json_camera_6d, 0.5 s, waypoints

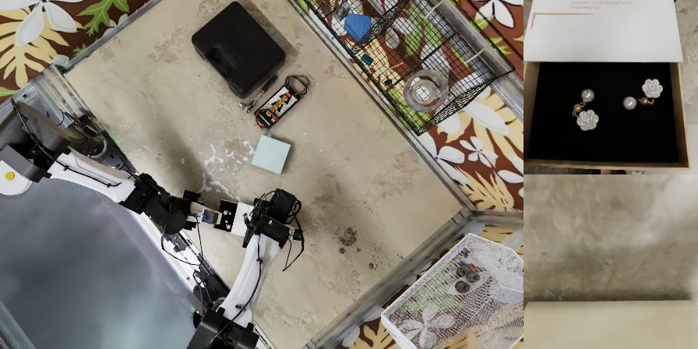R -15 141 891, -18 6 98, -24 96 -10, 91. L -146 114 895, 68 22 70, -23 97 -8, 12. Camera 924, 0 -9 -100
{"right": {"position": [-0.015, 0.141, 0.891], "rotation": [0.953, 0.258, 0.161, -0.244, 0.965, -0.100], "gripper": 0.091}, "left": {"position": [-0.146, 0.114, 0.895], "rotation": [0.693, 0.107, -0.713, -0.231, 0.970, -0.079], "gripper": 0.012}}

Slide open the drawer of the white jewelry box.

{"right": {"position": [-0.013, 0.139, 0.891], "rotation": [0.956, 0.253, 0.149, -0.241, 0.966, -0.092], "gripper": 0.088}, "left": {"position": [-0.156, 0.111, 0.894], "rotation": [0.699, 0.106, -0.707, -0.227, 0.971, -0.079], "gripper": 0.010}}
